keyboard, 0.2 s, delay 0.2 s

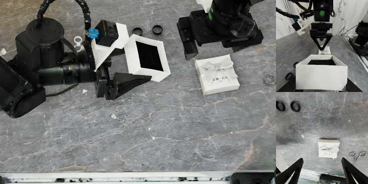R 126 608 372, -7 100 -1, 98 7 19, 92. L -11 603 344, 96 21 19, 20 0 -98, 68. Camera 692, -2 91 42, 100 2 0

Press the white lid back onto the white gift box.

R> d3 f1 s3 L> x4
